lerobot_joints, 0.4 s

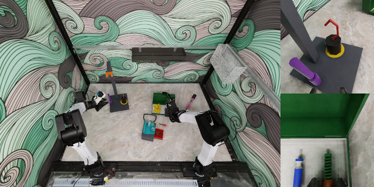R joints 24 107 51 1 19 25, 408 -187 21, 65 -8 -76, -12 -99 -1, 27. L joints 22 105 65 -17 57 61, 430 318 127, 58 -67 -45, -79 -59 -15, 29. Camera -123 49 879, 64 1 -77, 0 -100 0
{"right_j1.pos": 23.6, "right_j2.pos": 106.6, "right_j3.pos": 51.4, "right_j4.pos": 0.8, "right_j5.pos": 18.6, "right_j6.pos": 24.5, "right_grip.pos": 29, "left_j1.pos": 21.6, "left_j2.pos": 104.8, "left_j3.pos": 65.3, "left_j4.pos": -16.8, "left_j5.pos": 56.7, "left_j6.pos": 61.2, "left_grip.pos": 31}

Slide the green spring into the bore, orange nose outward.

{"right_j1.pos": 23.5, "right_j2.pos": 106.9, "right_j3.pos": 51.7, "right_j4.pos": 0.0, "right_j5.pos": 18.5, "right_j6.pos": 24.5, "right_grip.pos": 28, "left_j1.pos": 17.7, "left_j2.pos": 112.8, "left_j3.pos": 83.7, "left_j4.pos": -61.6, "left_j5.pos": 54.6, "left_j6.pos": 94.5, "left_grip.pos": 32}
